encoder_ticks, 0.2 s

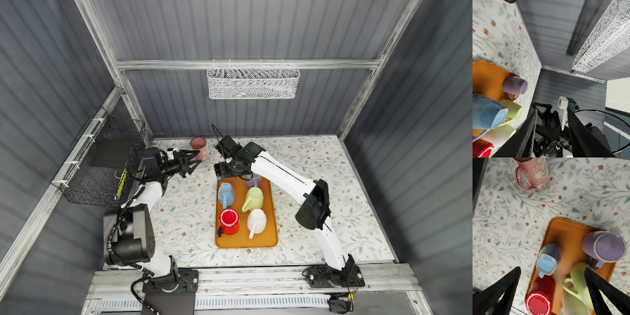R joints 49 130 132 -66 7 31, 370 83 189, 37 25 -89, 30 -94 -13, 91. L joints 8 89 52 19 60 -85, 415 216 242, 58 -80 -17, 25 -2 97, 42. Camera -124 61 901, 63 -1 -78, -2 -100 -1
2600,3524,3548,1299,2131,2396,91,2140,3066,2640,2266,2734,1080,42

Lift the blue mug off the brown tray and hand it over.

2628,3577,3601,1234,2172,2428,91,2140,3066,2640,2266,2734,1080,42
